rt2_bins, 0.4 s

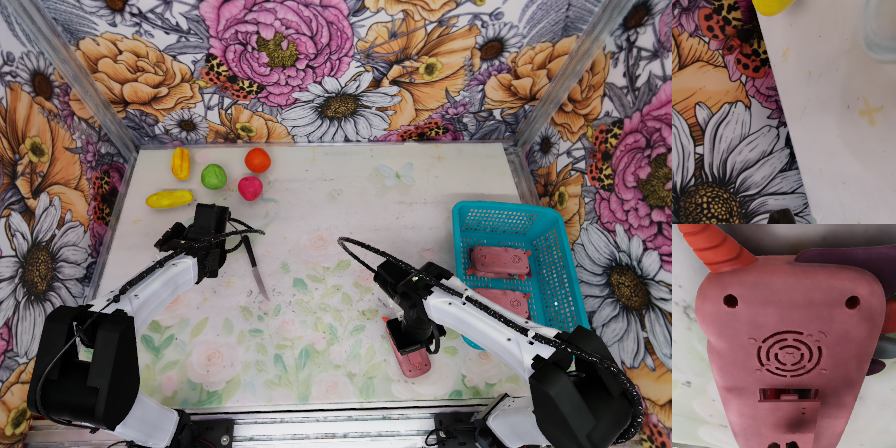R 163 -166 50, -23 -6 -97, 29 -96 -1, 3. L 390 371 110, 42 76 -50, -27 -42 -86, 0. Camera 31 6 843, 48 -2 -88, -3 -100 1

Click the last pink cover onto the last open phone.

0 129 128 121 128 128 128 246 128 128 128 128 128 128 255
